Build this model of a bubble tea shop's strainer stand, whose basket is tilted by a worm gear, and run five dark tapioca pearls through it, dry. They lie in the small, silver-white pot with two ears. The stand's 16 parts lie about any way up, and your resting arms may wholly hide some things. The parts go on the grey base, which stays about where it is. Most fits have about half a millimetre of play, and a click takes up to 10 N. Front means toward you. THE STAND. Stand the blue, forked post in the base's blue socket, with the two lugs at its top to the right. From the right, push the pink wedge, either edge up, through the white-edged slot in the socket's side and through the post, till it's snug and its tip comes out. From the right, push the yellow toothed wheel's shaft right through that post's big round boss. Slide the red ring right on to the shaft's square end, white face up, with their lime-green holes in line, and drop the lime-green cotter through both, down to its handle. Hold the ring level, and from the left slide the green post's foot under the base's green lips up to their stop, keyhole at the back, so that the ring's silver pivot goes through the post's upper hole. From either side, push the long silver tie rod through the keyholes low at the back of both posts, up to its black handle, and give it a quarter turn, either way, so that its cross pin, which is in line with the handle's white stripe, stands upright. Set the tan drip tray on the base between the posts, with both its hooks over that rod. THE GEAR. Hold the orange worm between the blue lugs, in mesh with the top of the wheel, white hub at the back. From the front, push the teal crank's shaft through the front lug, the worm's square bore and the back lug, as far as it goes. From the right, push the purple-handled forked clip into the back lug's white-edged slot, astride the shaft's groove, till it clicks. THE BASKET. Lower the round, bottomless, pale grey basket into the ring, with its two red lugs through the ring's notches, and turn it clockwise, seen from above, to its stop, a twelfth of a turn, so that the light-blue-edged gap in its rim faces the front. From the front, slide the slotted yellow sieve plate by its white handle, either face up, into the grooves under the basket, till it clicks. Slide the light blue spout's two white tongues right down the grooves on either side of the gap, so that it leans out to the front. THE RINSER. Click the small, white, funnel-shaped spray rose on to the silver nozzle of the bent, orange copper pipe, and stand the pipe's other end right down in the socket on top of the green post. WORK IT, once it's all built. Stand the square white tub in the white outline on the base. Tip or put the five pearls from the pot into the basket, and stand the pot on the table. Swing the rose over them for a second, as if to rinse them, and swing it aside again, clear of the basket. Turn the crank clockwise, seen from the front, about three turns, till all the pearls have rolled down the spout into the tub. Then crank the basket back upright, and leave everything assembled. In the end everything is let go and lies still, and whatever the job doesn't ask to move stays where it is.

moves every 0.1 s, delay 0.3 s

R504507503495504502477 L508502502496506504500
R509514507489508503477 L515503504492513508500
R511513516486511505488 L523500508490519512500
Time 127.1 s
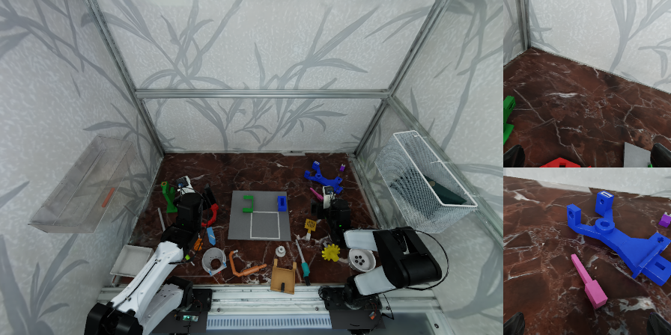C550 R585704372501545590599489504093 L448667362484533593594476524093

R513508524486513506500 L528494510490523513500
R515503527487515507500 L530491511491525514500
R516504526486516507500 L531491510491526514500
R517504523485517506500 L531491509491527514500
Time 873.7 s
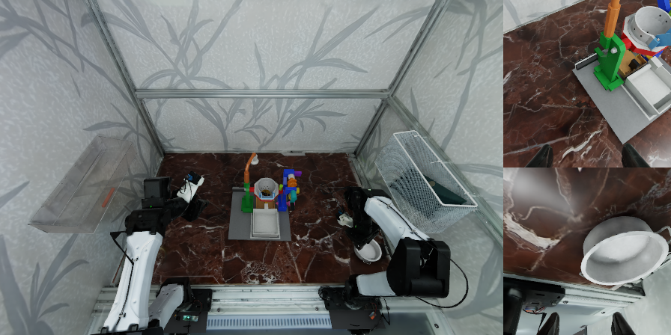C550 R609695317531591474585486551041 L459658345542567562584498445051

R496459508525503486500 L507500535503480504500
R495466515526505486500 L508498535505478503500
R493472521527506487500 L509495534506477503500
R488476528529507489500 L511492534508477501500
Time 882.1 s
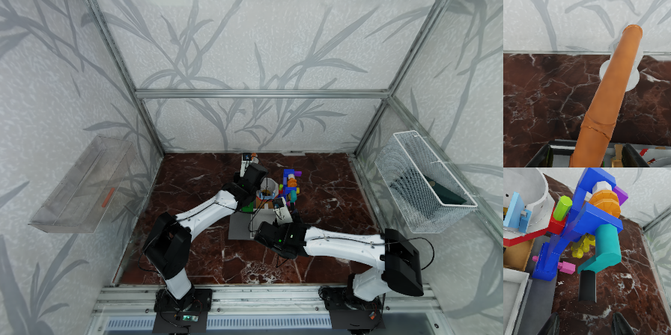C550 R542678343527543586586449498041 L497670384495552585600501505051

L499502499
L499502499
L499502499
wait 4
L500499500500500500460
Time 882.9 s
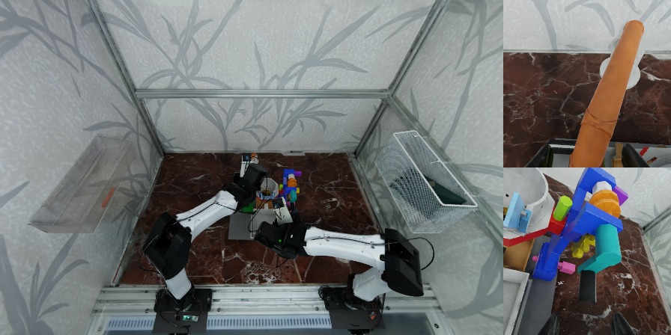C550 R542678343527543586586449498041 L497671384495553585600501505051

L500499500500500500460
L500499500500500500468
L500499500500500500480
L500499500500500500480
L500499500500500500480
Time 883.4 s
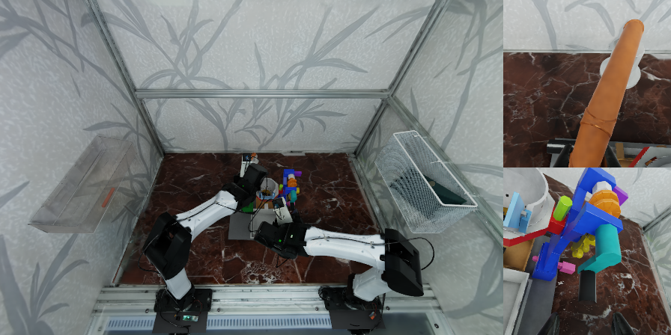C550 R542678343527543586586449498041 L497671384495553585600502505020

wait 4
L505498501501508500490
L511496501501517500490
L512496500502524499490
L514495498502529499490
L515496497502532500490
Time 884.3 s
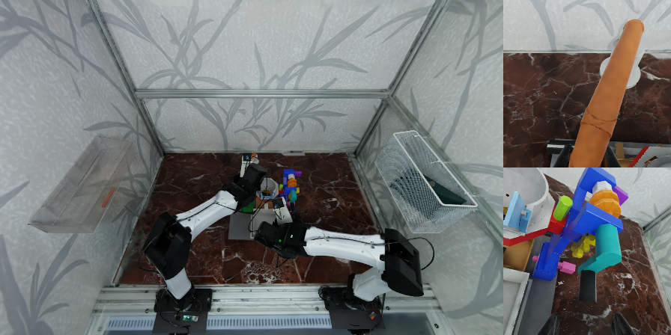C550 R542678343527543586586449498041 L497671384496553585600502504020

L515496496502533500490
L514497494502533500490
L514497493503533500490
L513500491502533501490
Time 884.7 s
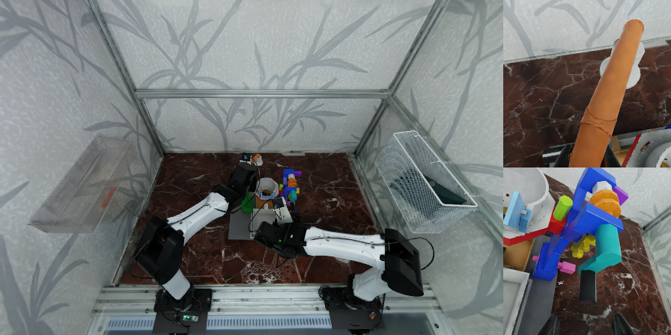C550 R542678343527543586586449498041 L498671384517553583598501479020

L512503489500532502490
L512503488500531502490
L511504487500530501490
L509504488500530501490
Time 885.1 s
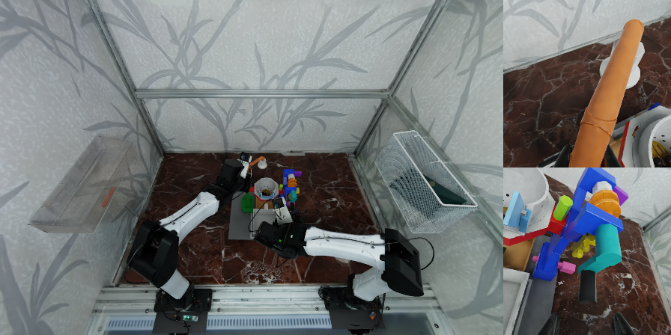C550 R542678343527543586586449498041 L498671384539553575589501454020

L509504488499530501490
L509505487498530501490
L509505486498529501490
L508505485498529501490
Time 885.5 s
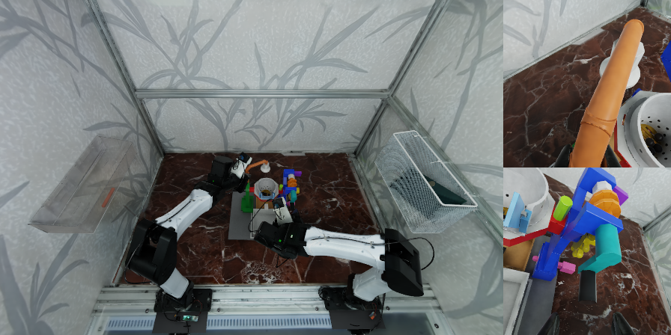C550 R542678343527543586586449498041 L499671383556552564575502434020

L506505485497529500490
L505505484497529500490
L504506483497529500490
L503505484497528500490
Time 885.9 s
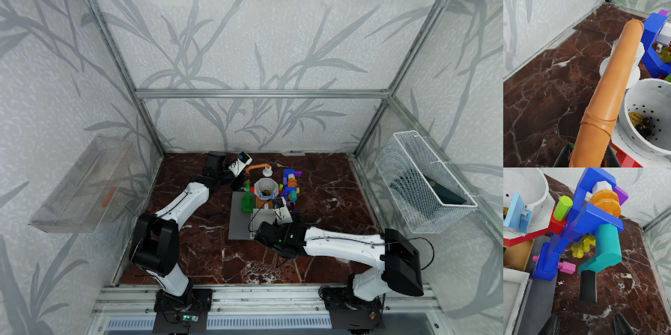C550 R542678343527543586586449498041 L499671383568553551559502419020

L502505486497526500490
L502504485497526500490
L501504483497526499490
L501503487498522500490
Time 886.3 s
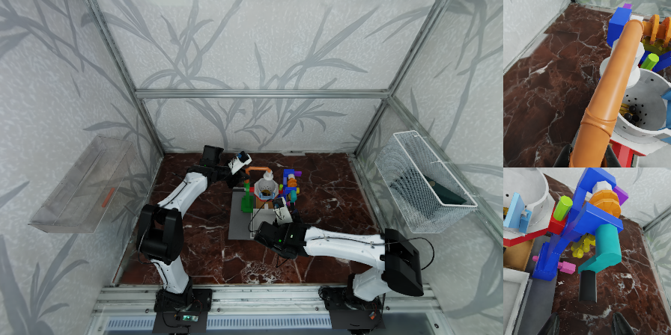C550 R542678343527543586586449498041 L499671382578553533538502408020

L500503490498517500490
L500502494499512500490
L500502497499510500490
L500501499500508499490
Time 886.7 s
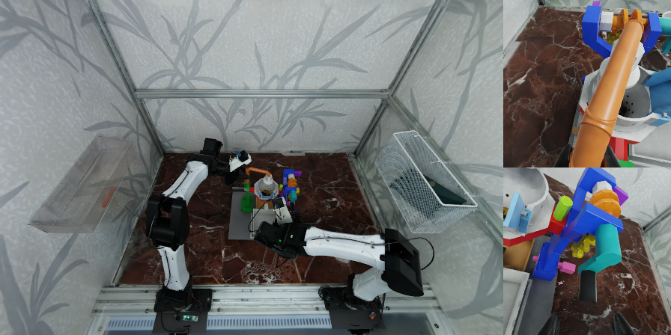C550 R542678343527543586586449498041 L500671382583553515517502401020

L500501499500506499490
L500501499500504499490
L500501499500503499490
hold
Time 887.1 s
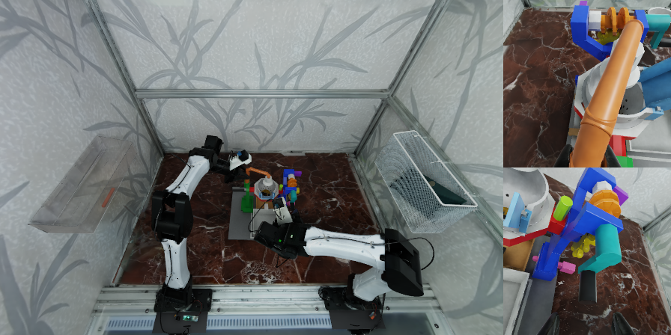C550 R542678343527543586586449498041 L500671382584554506506501400020

hold
hold
hold
hold
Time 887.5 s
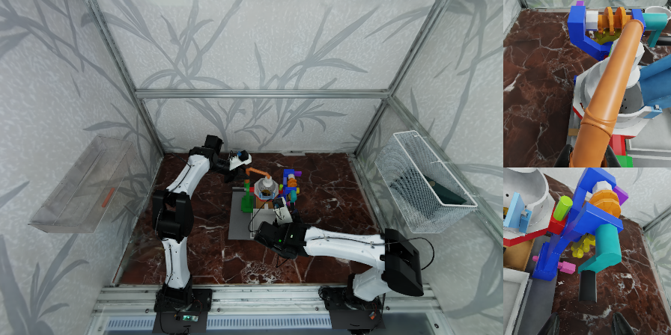C550 R542678343527543586586449498041 L500671382584554505505502400020

hold
hold
hold
hold
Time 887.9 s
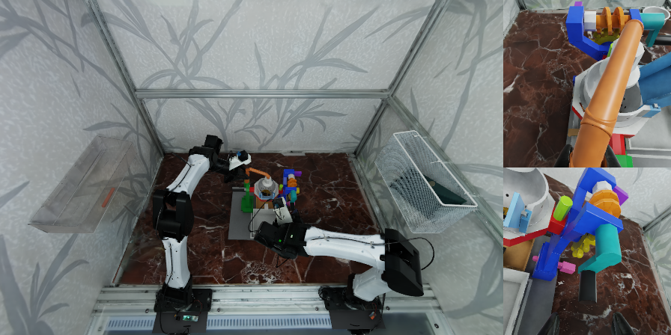C550 R542678343527543586586449498041 L500671381585553504504502400020

hold
hold
hold
hold
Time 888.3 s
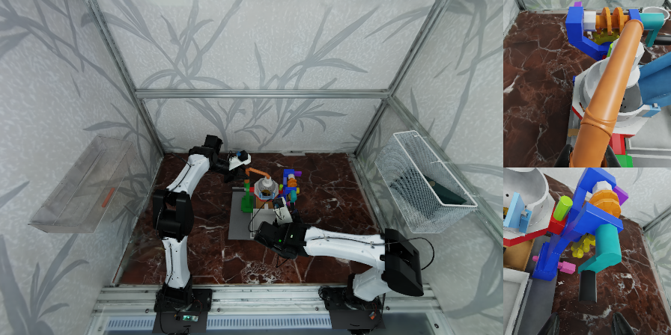C550 R542678343527543586586449498041 L500671381585553504503502400020

hold
hold
hold
hold
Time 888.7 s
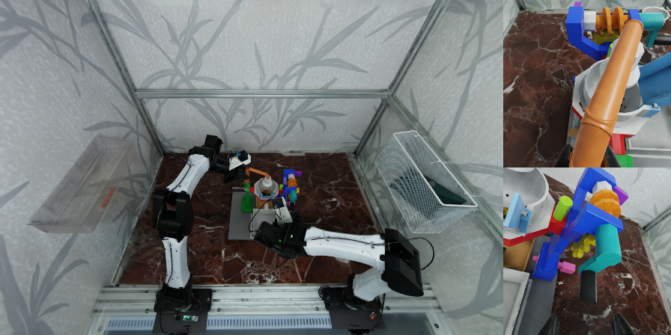C550 R542678343527543586586449498041 L500671381585553504503502400020

hold
hold
L500498508501492500490
L500495516503483500490
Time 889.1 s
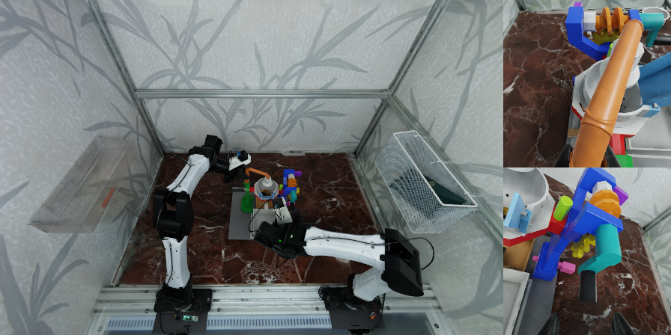C550 R542678343527543586586449498041 L500671381585553504503502400020

L499495517504476500490
L498494519505471501490
L497494518505469501490
L497493517504469501490
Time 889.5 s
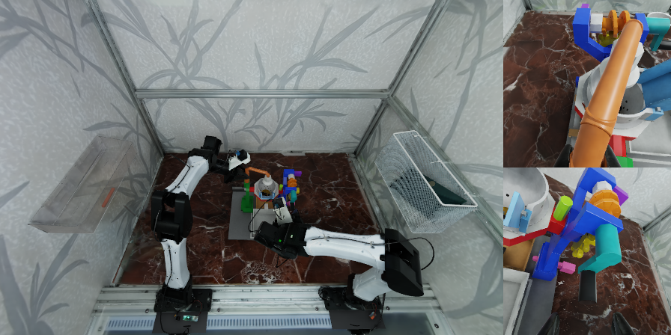C550 R542678343527543586586449498041 L499671382585551509510500401020

L496493516504470501490
L495494515504470501490
L494494514504470501490
L493494513504470501490
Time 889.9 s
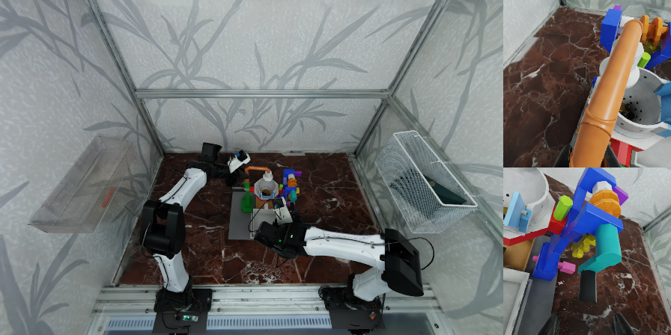C550 R542678343527543586586449498041 L499671383581552528534499406020

L492495513504470501490
L491495512504470501490
L490495511504469500490
L489495511503469500490
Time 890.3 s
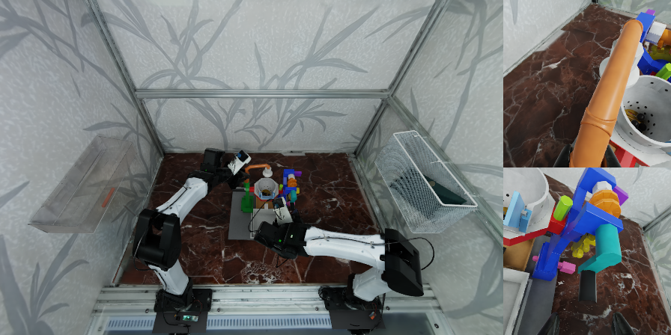C550 R542678343527543586586449498041 L499671383572553546554499416020

L488496510503469499490
L487496509503469499490
L486497508502468499490
L485499508501467499490
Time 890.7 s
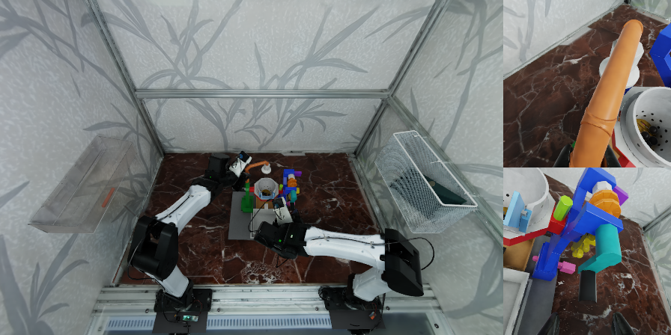C550 R542678343527543586586449498041 L499671384559553560571501430020

L486501506501468500490
L486503504500470500490
L485503503501470500490
L485503503501470500490
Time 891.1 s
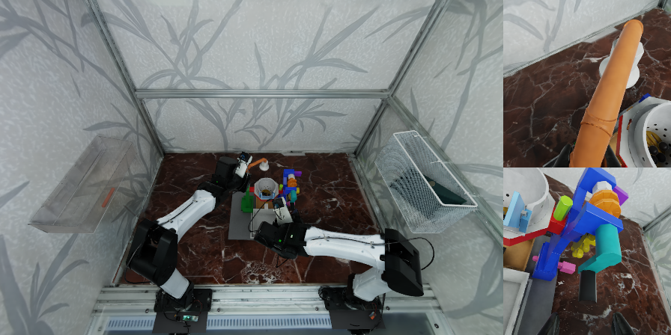C550 R542678343527543586586449498041 L499671384544554572585501447020

L488502503501474500490
L491501502500479500490
L495500502501483499490
L495500502501488499490
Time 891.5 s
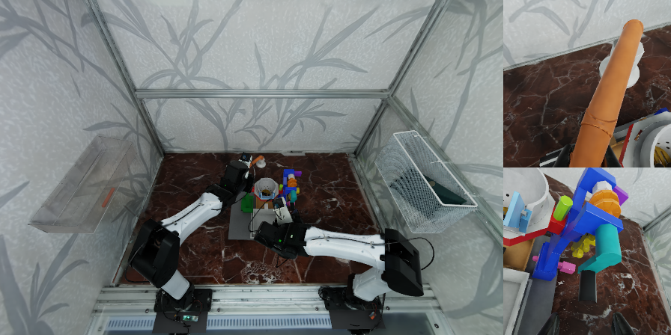C550 R542678343527543586586449498041 L498671384526553580595502468020

L496500502501492499490
L496500502501494499490
L497500501501495500490
L497500501501496500490
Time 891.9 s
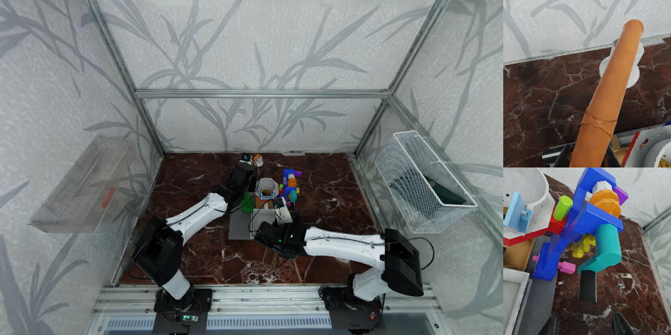C550 R542678343527543586586449498041 L498671384516553583598502480020

L497500501501497500490
L497500501501497500490
L497500501501497500490
L498500501501497500490
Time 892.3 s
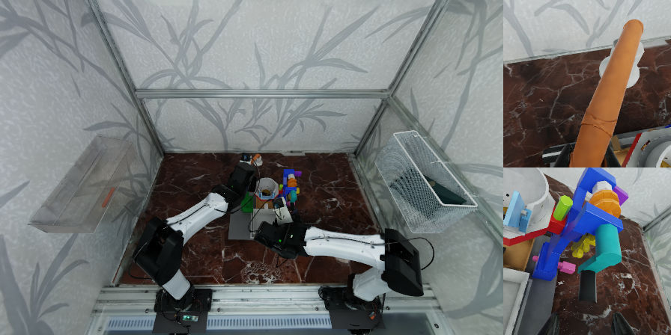C550 R542678343527543586586449498041 L497671384514553584598502482020

R500500500500500500509 L498500501501497500535
R500500500500500500509 L497500501500497500535
R500500500500500500505 L497499501501498500528
L497492500
L498488500503499499500
L499489500503499498500
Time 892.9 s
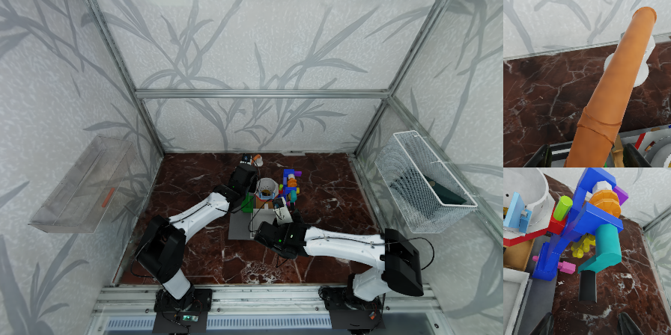C550 R542678343527543586586449498049 L497674384513555583599503483053

L499489499502499498500
L500489499
L500490499
L501492499
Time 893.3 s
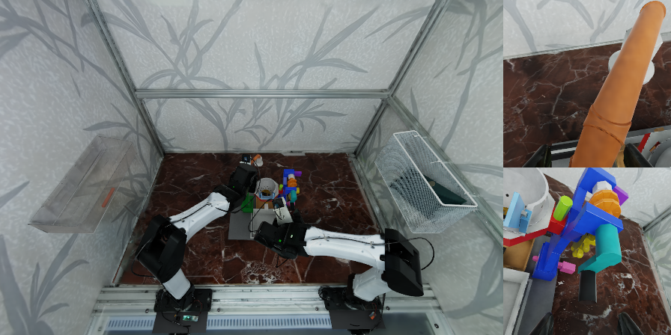C550 R542678343527543586586449498050 L497674384511555583599503485054

L501496500
L498497490499501501500
L495496479497501503500
R497502504500499501500 L494492470495504504500
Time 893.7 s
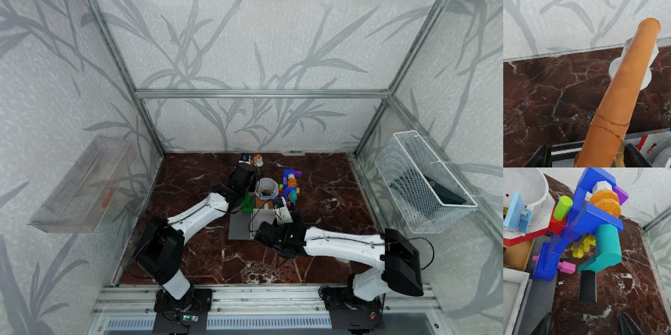C550 R542678343527543586586449498050 L497672384511553584599502485054

R494504508499499502500 L492494465494507504500
R495506511 L487505468491510507500
R498507514500498501500 L484515470488514509500
R500508514 L477520472485518510500
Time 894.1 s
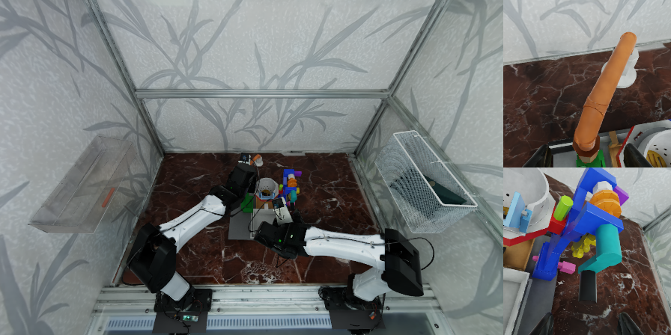C550 R542678343527543586586449499050 L496665379514552584599501483054

R502509512 L467522473484521510500
R502507509 L470521477486519509500
R501504508 L474518473487521507500
R502504508 L477517469487523505500
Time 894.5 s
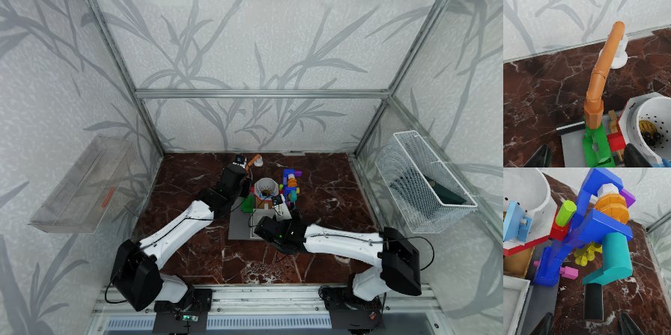C550 R542680347526544586586449499050 L491662371520557580596504473054

R502504508 L476517469488521504500
R505505508500500501500 L476513465490521502500
R506504507501501500500 L480511461491523500500
R507505506 L483511462491522499500
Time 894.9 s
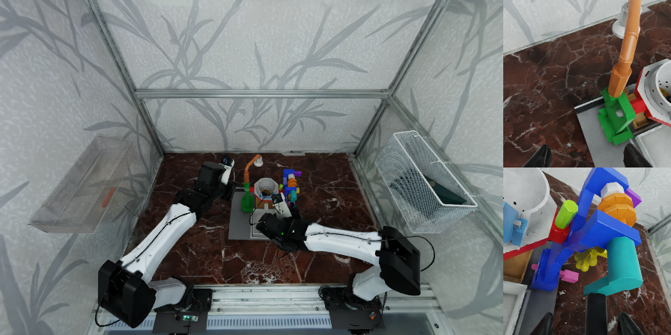C550 R542682350526544586586449500050 L478661366527564572592505461054

R505505503 L485507460494520497500
R504504502 L488505458495520495500
R502502501 L490504460496518495500
R502502500 L495502462498517494500
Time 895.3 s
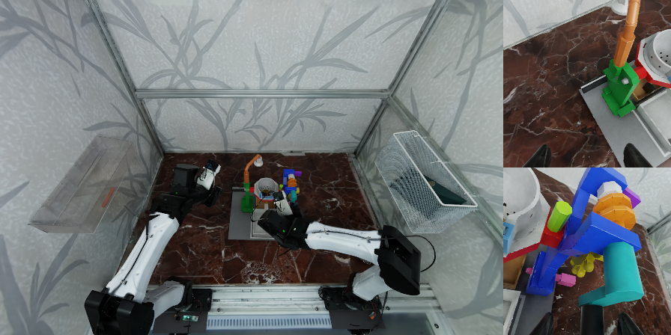C550 R544682352527543586586449499050 L468659358535566567586504450054

R502502500 L501503465499517493500
R502503499 L504503467499515493500
R502501499 L505503471499514493500
L506504476499512493500
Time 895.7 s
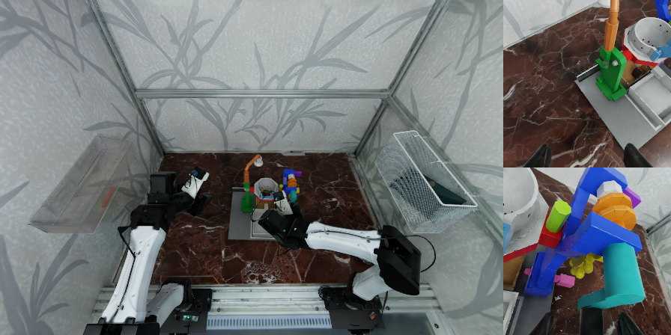C550 R544683352527543586586449499050 L461655348544563564581503442054

R500498500 L506507482498510494500
R500498500 L506507486498508495500
L504506489498506495500
L501505491499505496500
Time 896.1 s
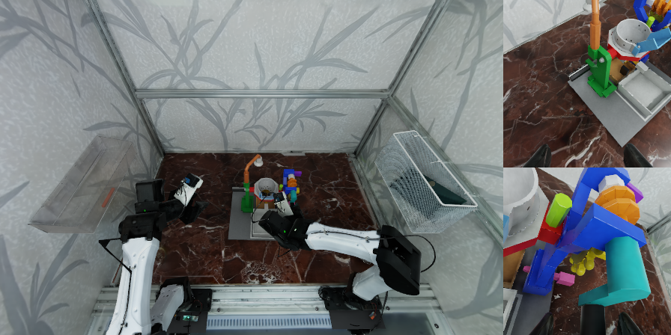C550 R544684352527543586585448499050 L459653342549559564578503437054

L500504491499504496500
L500504491499504496500
L501504492499503496500
L503506494498504496500
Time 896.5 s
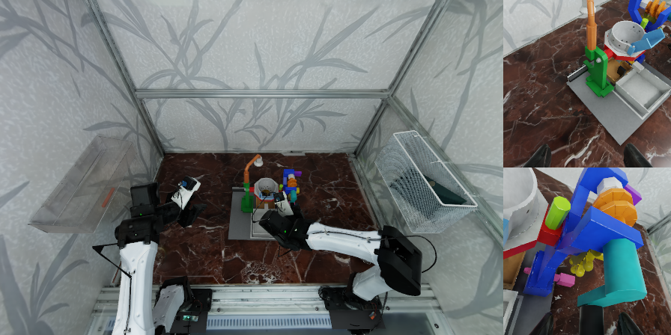C550 R544683352527543586586449499050 L458652339551557564577504436054

L506507495498505495500
L506509496497505495500
L505509497496504496500
L505508497497504496500
